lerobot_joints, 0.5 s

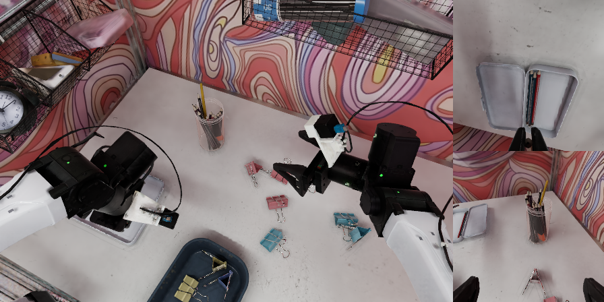R joints 18 120 95 -8 -55 -27, 476 -8 215, 22 92 -32, 97 -24 -2, 94. L joints -15 79 61 -63 -11 72, 257 270 136, 19 14 -97, -98 -7 -20, 5. Camera 135 -10 722, 48 21 -85, 40 -92 0
{"right_j1.pos": 18.2, "right_j2.pos": 120.4, "right_j3.pos": 95.0, "right_j4.pos": -8.0, "right_j5.pos": -54.5, "right_j6.pos": -26.8, "right_grip.pos": 100, "left_j1.pos": -14.7, "left_j2.pos": 78.9, "left_j3.pos": 61.1, "left_j4.pos": -63.4, "left_j5.pos": -11.3, "left_j6.pos": 72.1, "left_grip.pos": 5}

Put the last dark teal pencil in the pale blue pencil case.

{"right_j1.pos": 18.2, "right_j2.pos": 120.4, "right_j3.pos": 95.0, "right_j4.pos": -8.0, "right_j5.pos": -54.5, "right_j6.pos": -26.8, "right_grip.pos": 100, "left_j1.pos": -11.0, "left_j2.pos": 77.7, "left_j3.pos": 58.4, "left_j4.pos": -66.5, "left_j5.pos": -8.5, "left_j6.pos": 78.5, "left_grip.pos": 0}
